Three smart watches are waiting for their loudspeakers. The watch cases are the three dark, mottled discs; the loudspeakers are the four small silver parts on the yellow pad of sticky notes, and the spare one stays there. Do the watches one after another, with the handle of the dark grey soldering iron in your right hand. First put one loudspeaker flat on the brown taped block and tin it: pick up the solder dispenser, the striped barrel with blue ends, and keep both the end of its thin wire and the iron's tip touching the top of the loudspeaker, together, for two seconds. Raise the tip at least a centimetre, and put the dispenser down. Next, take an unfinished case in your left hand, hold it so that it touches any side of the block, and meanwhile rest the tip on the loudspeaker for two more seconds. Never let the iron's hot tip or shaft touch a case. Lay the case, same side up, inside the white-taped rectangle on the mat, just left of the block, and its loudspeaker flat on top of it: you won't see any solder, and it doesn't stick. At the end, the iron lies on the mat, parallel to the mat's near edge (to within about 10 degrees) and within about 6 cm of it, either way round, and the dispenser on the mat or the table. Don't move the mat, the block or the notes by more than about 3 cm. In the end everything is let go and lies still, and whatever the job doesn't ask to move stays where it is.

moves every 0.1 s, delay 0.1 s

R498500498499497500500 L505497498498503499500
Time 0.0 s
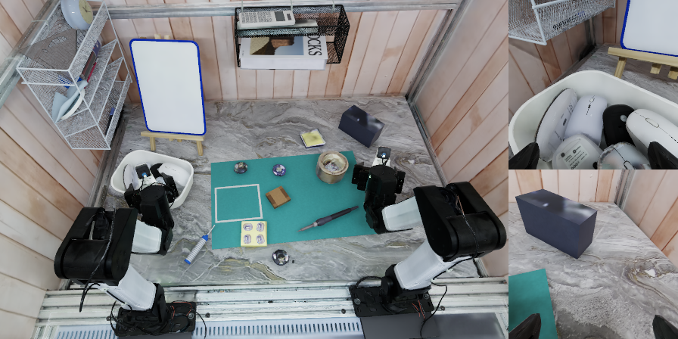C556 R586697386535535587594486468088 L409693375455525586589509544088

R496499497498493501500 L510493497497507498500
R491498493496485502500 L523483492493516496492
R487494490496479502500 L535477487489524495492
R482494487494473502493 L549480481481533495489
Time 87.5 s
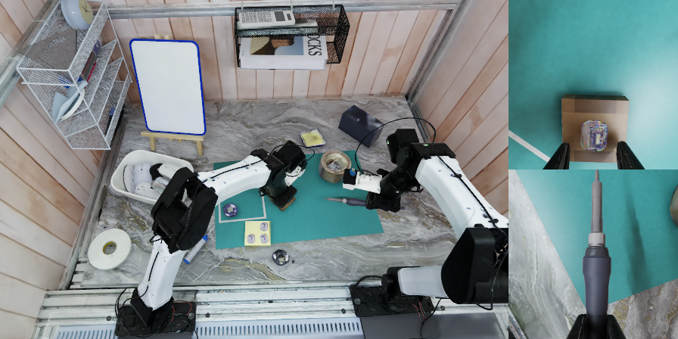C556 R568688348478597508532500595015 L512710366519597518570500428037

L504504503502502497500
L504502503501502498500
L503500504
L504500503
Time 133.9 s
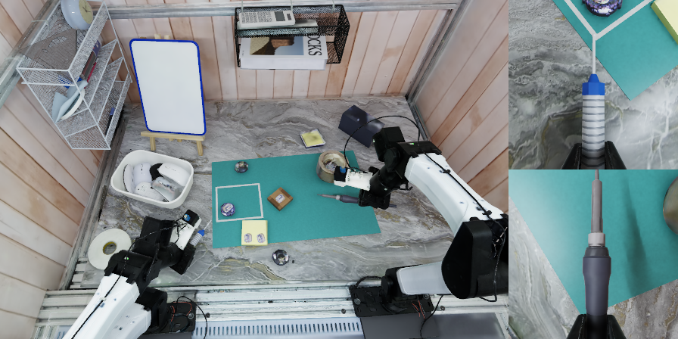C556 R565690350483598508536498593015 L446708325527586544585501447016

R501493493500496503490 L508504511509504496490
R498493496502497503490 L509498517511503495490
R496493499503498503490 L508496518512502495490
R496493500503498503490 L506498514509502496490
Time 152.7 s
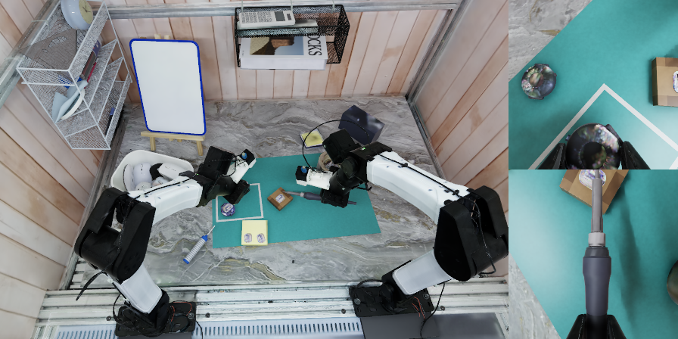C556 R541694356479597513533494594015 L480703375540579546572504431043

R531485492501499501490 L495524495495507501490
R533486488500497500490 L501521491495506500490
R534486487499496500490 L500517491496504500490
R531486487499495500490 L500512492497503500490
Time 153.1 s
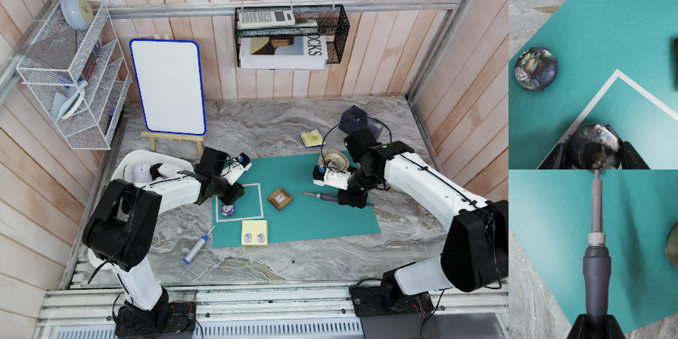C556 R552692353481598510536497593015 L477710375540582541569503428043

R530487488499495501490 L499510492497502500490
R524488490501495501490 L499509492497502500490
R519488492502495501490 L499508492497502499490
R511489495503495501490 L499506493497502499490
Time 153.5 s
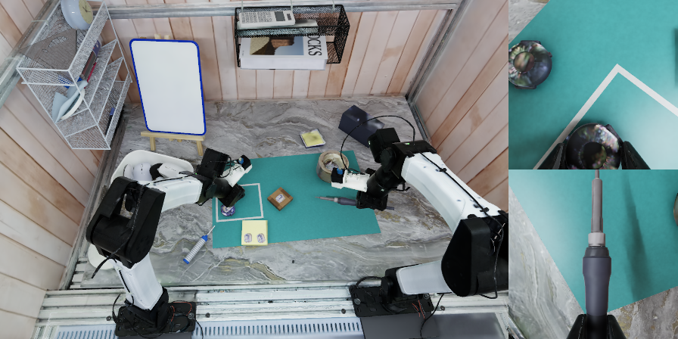C556 R563690349483598505536501593015 L477712375539583540568502427043

R507491497503496501490 L499504493498502499490
R502492501504497502490 L499503493
R500492503505498502490 L499502494
R498491504505498502490 L499502494
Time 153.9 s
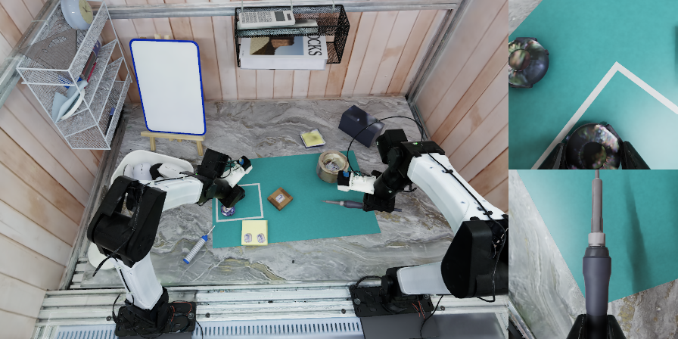C556 R566690347483599503533503594015 L477713375539583539568502427043

R497491504505498502490 L499502494
R498492505505499502490 L498502494
R497492506505499502490 L498502495
R498492506505499502490 L499500497
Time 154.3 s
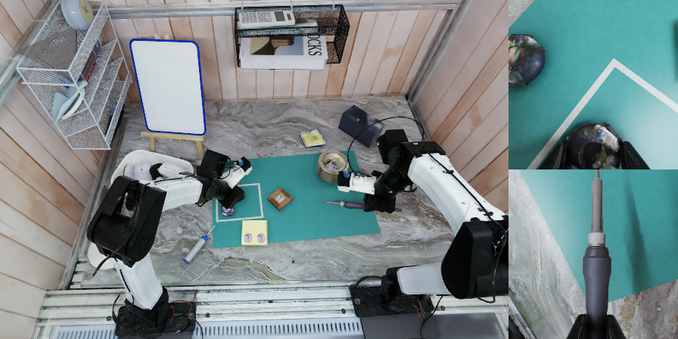C556 R566689347483598503532503595015 L477713374540583538567501426043

R498494506504500501490 L499500497
R499496506503500501490 L499500497
R499497505 L499500497
R500497505 L499500497
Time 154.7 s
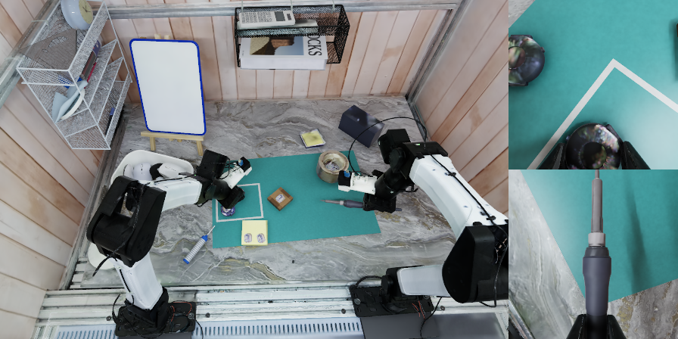C556 R566688347482598505532501595015 L477713374541583538567500426043

R500497504 L499500497
R500498503 L499500498
hold
hold
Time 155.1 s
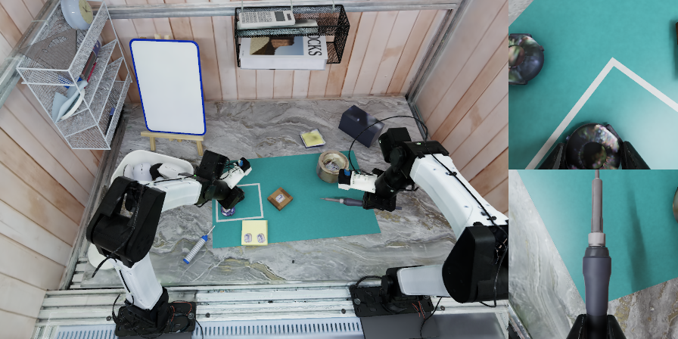C556 R566688348481598506532500595015 L477713373541583538567500426043

hold
hold
hold
hold
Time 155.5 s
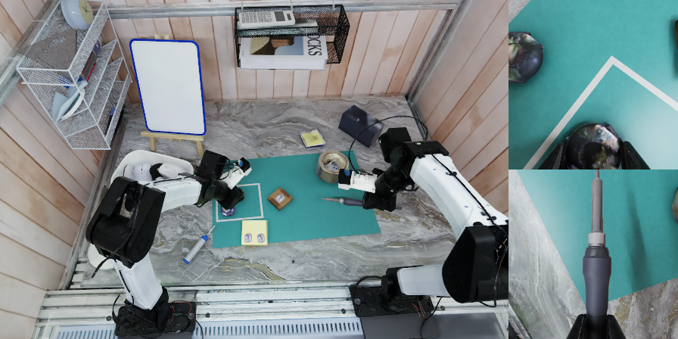C556 R566688348481598506532500595015 L477713373541583537567500426043

hold
L501500500500500500514
L501500500500500500511
L502499500500500500508
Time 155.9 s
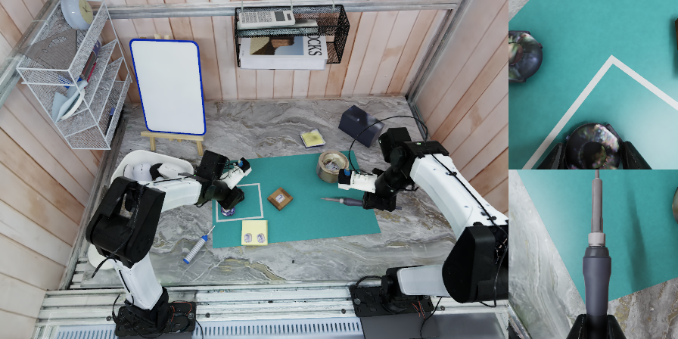C556 R566688348481598506532500595015 L477714373541584537567500426050

L502497502
L502490503
L502484504
L503468504
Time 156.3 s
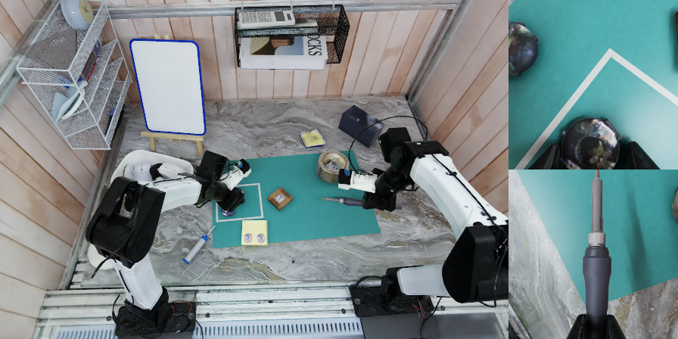C556 R566688348481598506532500595015 L476714371540585535567499426054

L506454506502499499500
L519453506501499501495
L531461503499499504495
L550481493493499509491
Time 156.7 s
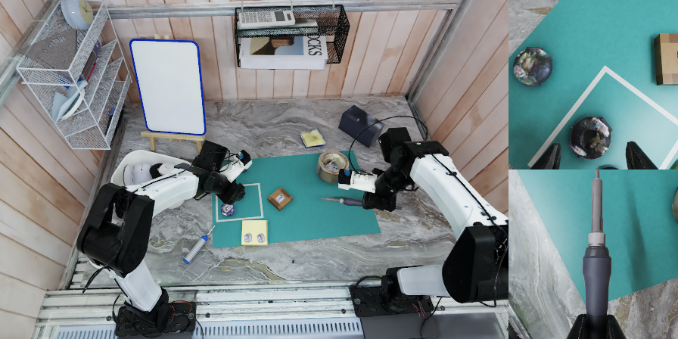C556 R566688348481598506532500595015 L479702373540584536567500425051

L560496488488497513494
L560508488486495515492
L553514487485493516494
L535517490488492515494
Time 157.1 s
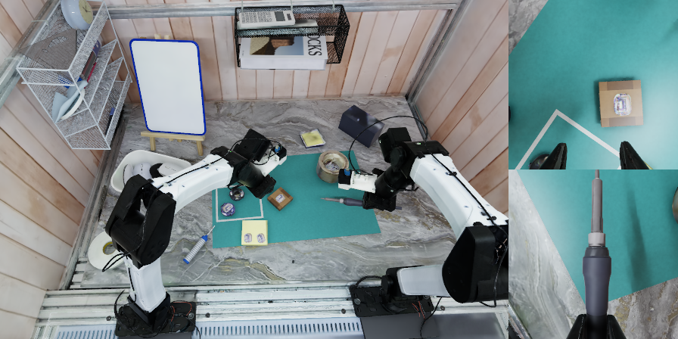C556 R566688348481598506532500595015 L502697370535590527563499422041

L524519493491492513500
L509521495494493509500
L500522499496495507500
L498516502498496504500
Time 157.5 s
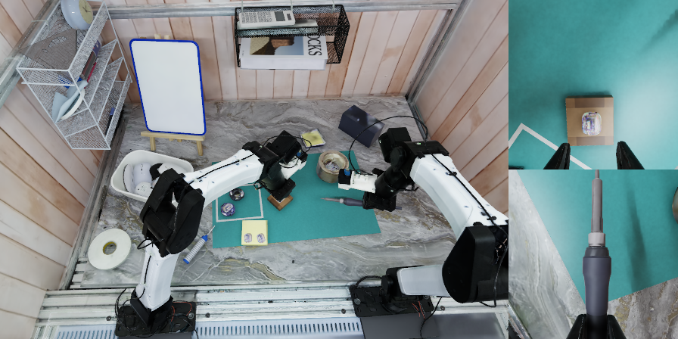C556 R566688348481598506532500595015 L511701367524595519566498425037

L500511504500497503500
L501509505501497502500
L501508505501498502500
L501508505
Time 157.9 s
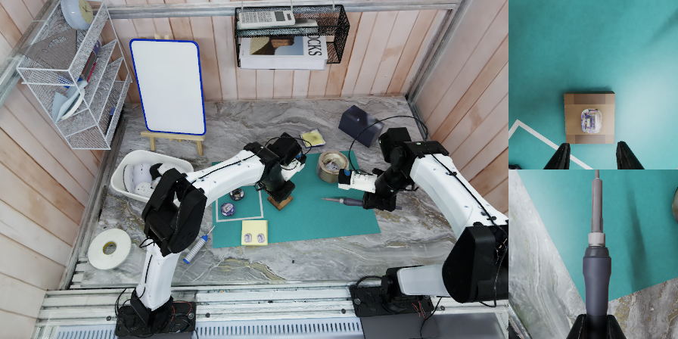C556 R566688348481598506532500595015 L510702366523596518567498425037

L502508505
L502507505
L503503504
L503498504
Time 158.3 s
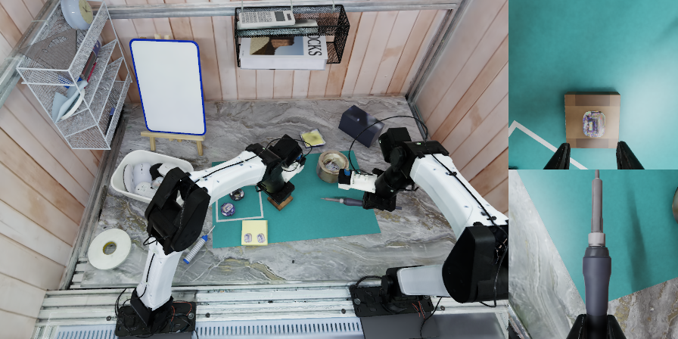C556 R566688348481598506532500595015 L510705366520596517568499426037

L504496503
L504497502
L503498501
hold
